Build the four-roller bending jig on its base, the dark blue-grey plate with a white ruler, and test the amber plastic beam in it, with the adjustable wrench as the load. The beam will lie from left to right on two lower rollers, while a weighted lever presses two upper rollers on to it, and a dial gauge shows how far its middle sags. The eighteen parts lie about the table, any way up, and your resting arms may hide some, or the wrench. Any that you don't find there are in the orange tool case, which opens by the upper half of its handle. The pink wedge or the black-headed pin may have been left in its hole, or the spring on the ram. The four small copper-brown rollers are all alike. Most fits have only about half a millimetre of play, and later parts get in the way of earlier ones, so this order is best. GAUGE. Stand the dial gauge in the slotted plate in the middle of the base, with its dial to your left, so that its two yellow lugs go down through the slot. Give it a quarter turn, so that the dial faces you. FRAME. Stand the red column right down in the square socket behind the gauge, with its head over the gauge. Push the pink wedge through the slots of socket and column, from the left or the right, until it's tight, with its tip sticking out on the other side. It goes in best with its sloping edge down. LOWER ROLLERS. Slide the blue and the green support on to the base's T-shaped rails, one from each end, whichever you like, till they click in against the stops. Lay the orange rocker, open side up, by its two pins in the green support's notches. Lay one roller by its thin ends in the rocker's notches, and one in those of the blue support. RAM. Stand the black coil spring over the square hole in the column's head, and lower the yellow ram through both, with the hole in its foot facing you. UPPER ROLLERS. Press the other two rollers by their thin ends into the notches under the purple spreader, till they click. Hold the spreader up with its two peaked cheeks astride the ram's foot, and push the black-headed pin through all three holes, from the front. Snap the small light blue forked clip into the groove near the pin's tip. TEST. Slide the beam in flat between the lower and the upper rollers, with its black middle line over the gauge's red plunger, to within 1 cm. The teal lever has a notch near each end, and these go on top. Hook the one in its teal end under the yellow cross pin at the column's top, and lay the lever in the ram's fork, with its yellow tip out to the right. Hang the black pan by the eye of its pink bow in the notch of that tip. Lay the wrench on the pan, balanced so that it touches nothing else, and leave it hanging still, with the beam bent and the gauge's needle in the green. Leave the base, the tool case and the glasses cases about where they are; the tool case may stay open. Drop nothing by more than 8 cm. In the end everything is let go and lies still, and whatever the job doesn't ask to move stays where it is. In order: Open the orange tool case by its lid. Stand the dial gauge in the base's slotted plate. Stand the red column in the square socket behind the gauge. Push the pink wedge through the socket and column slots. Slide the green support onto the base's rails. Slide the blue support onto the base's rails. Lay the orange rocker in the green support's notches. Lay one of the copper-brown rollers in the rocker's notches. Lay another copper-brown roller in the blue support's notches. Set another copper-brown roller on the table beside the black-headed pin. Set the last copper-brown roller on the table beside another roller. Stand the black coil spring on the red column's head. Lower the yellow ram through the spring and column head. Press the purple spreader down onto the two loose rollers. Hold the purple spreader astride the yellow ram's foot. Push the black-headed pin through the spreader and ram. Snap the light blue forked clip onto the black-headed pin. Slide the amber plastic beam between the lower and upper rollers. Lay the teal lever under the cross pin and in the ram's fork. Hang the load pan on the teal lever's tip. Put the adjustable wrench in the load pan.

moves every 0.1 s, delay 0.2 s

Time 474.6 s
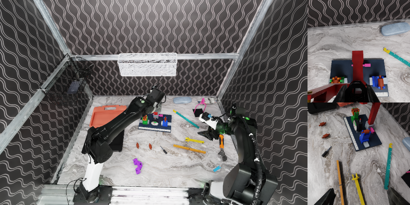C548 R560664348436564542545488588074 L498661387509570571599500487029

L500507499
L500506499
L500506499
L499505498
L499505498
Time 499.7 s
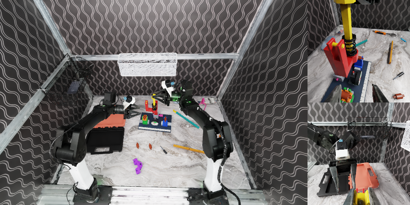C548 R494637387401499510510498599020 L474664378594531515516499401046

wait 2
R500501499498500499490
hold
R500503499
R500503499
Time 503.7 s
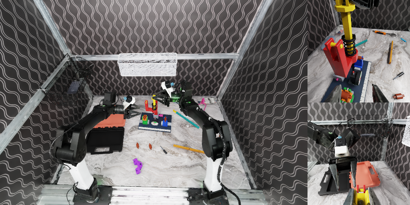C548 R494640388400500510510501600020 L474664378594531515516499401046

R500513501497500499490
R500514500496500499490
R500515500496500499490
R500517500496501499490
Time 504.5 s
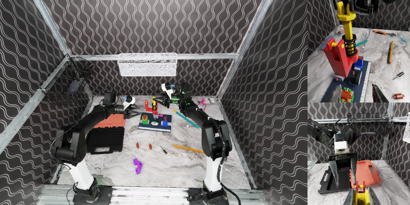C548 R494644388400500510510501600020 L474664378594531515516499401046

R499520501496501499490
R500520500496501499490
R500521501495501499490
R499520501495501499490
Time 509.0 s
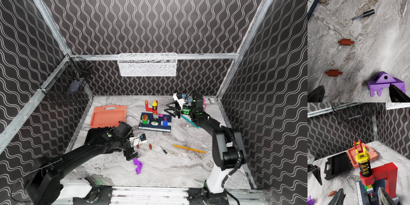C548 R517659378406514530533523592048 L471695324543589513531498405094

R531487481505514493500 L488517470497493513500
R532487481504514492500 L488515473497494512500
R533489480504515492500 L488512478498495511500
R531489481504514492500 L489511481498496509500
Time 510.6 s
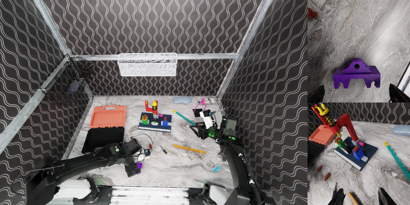C548 R555667353441546566581529551048 L469703310525597509535500406094

R512485495508503493500 L500497501
R511484496509503493500 L501497501
R510484497509502494500 L501498501
R508483498509501494500
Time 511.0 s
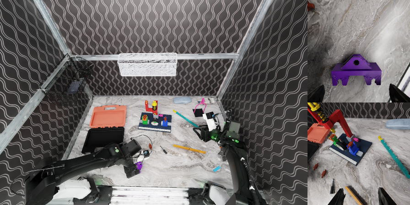C548 R559668350447550568584529545048 L468703309524597510535501406094

R508482500510501494500
R508480500510501494500
R507479501511501494500
R504479502511500494500
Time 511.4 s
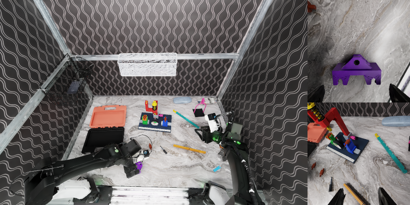C548 R561669349449551569586528543048 L468703309524597510535501406094

R502480503511499494500
R502481503511499495500
R501481503511498495500
R501481503511498495500
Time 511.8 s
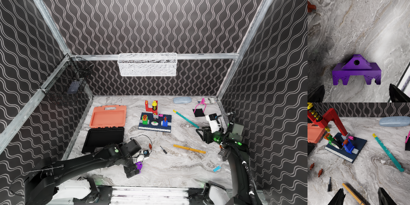C548 R561669348450551570587528542048 L468703309524597510535501406094

R501482504510498495500
R501486504508499497500
R501490504505499498500
R501493503503500499500
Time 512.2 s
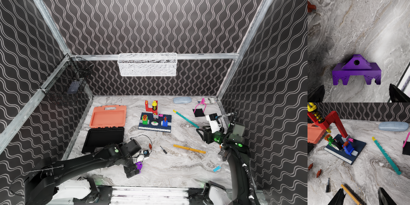C548 R561665348451549573587521544048 L468703309524597510535501406094

R500495502
R500495502
R500496501
R500496501
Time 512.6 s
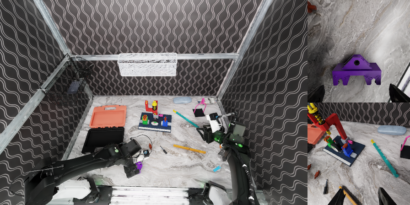C548 R562665349452548573587520545048 L468703309524597510535501406094

R499498500
hold
hold
hold
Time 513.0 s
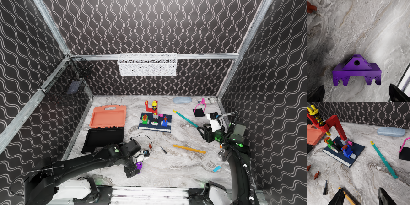C548 R562664349452547574587519545048 L469703309524597510535501406094

L502503500
L503505501
L503505501
L502508501
L502511501
L501511500
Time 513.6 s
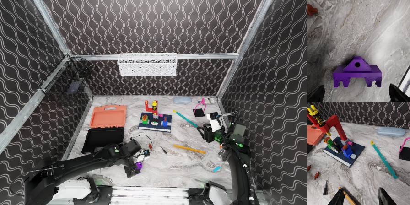C548 R562663349452547574587519545048 L469703310525596511535501406094

L502512500
L502511501
L502511501
L502511500
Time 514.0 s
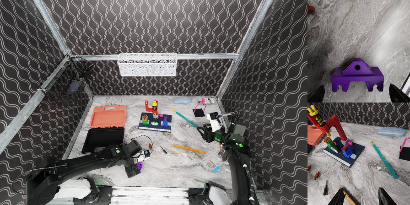C548 R562663349452547574587519545048 L469706310525596511535501406094

L502511500
L502511500
L502511500
L503512500
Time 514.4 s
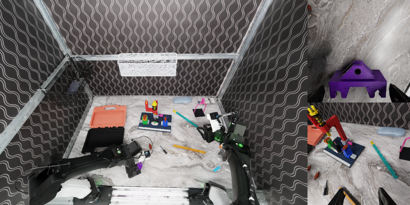C548 R562663349452547574587519545048 L470709310525596511535501406094

L503511500
L502512500
L502511500
L502511500
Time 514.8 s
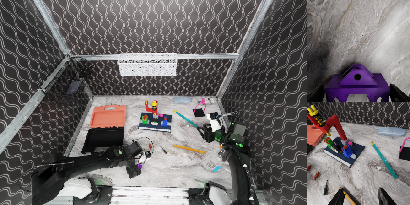C548 R562664349452547574587520545048 L470711310525596510535501406094

L501511499
L501512498
L500510498
L500507499
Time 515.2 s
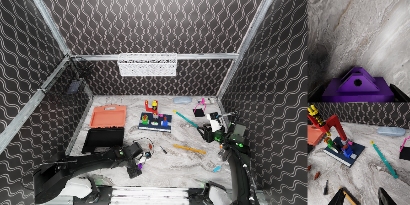C548 R562664349452547574587520545048 L470713310525596511535501406094

L501505500
L500504500
L500504499
L499504499
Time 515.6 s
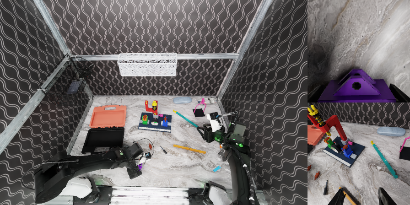C548 R562664349452547574587520544048 L471714310525596511535501406094

L499504499
L500502499
hold
hold
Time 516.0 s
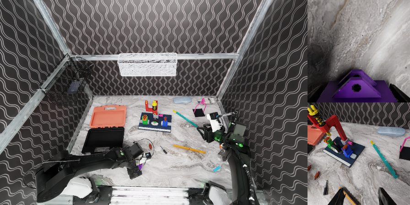C548 R562664349452547574587520544048 L470715310524597510535501406094

hold
hold
L500500500500500501460
L500500501500500501460
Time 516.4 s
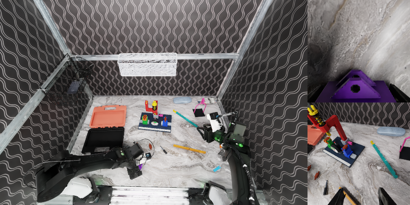C548 R562664349452547574587520544048 L471715310524597510535501406094

L500500500500501501460
L500500500500501501460
L500500500500500501460
hold
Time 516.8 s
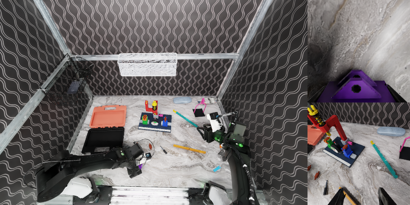C548 R562664349452547574587520544048 L471715310524597510535501406079

hold
hold
hold
hold
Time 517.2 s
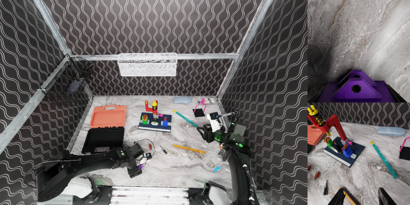C548 R561664349451548573587520545048 L471715310523597510535501406079

R492501499497498502500 L497496499
R484502498495496503500 L495493498499500502490
R470502497492492505500 L497486500500500501490
R460500497490489506500 L499478503502500500490
R464499499490490506500 L503475506503500497490
R464499499489490506507 L508470513508500494490
R462499498489489507507 L512467519511500492490
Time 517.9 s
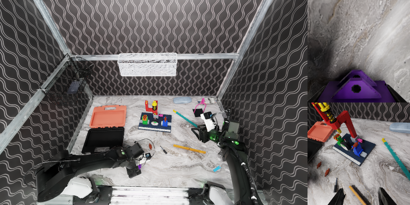C548 R550664348441550564580528553048 L469713310520598509535501406079

R460499498489488507500 L513467522513499491490
R458498497489488507500 L516464528515499489490
R456497497489487507500 L518463531518499488490
R456496496490487507500 L521462533519500487490
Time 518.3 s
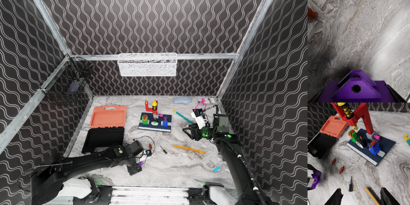C548 R536665348430553548571539559055 L472705314526595518536508407079

R455496496489487508506 L522460535521500485490
R454496496489486509506 L523457537521500484490
R456495496489486509500 L522456536521499484490
R455495496489486509500 L523453538522499484490
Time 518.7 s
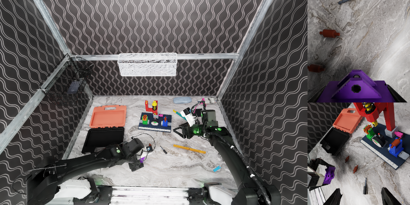C548 R524665347423553535561548563060 L476700319533590529537516408079

R453494495490485509500 L525449540524499483490
R459493495491487508500 L523451537522499484490
R463494497492488507500 L523447539524499483490
R468494498494489507500 L523445539525498483490
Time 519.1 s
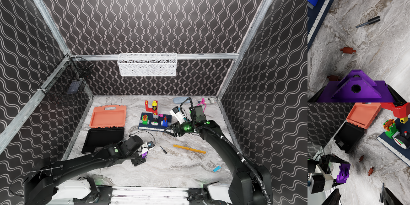C548 R509665346416551516548559565060 L481692328541580543539527412079

R473494498495491506500 L521447536523498483490
R479496497496493505500 L520447534522498484490
R485496499498495504500 L518449532520499484490
R488495500499495504500 L516450530519499485490
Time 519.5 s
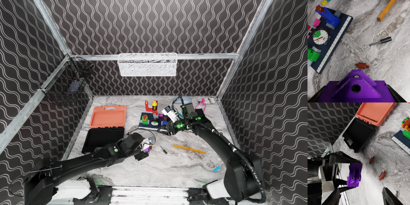C548 R503665345413549508542563565060 L485686334547571553542534416079

R489496501499496503500 L514454528518499486490
R491497500499496503500 L512460522515499489490
R492497499499497503500 L511463520514499490490
R494497499499497503500 L510466519512499490490
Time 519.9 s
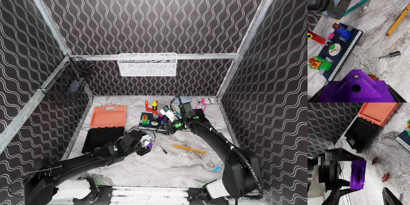C548 R501665346413549506541564565060 L488680338552562560545539420079

R494498499499497503500 L509467519512499490490
R494498499500497503500 L509468519512499491490
R494498499500497503500 L509467519512499491490
R495498500500497502500 L508469517511499491490
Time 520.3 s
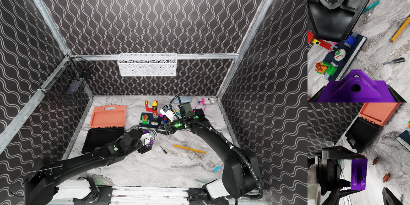C548 R500665346412548505540565565060 L490678341553557563547542422079

R496497500 L507470516510498491490
R498498501 L506472515510498492490
L506473514509499493490
L505474513508499493490
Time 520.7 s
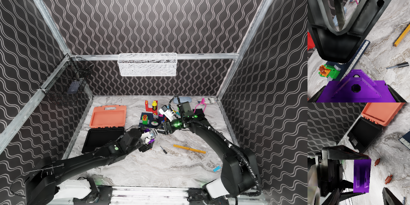C548 R499664346412547503537566565060 L490676342554555564548543423079

L505474512508499493490
L504474511508499493490
L504474511508499493490
L504476510507499493490
